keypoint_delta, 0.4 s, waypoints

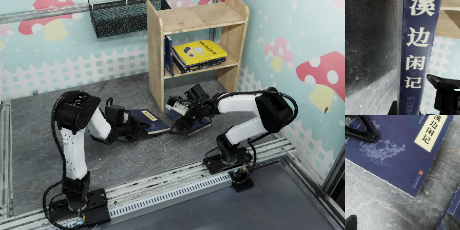R 26 937 1009, -65 73 23, 38 4 93, 92. L -99 949 1005, 72 41 56, 30 -91 28, 9. Camera 1018, 1 66 75, 100 -1 0

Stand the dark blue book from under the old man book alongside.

R498498502499499505500495505 L501494503500499500506482507
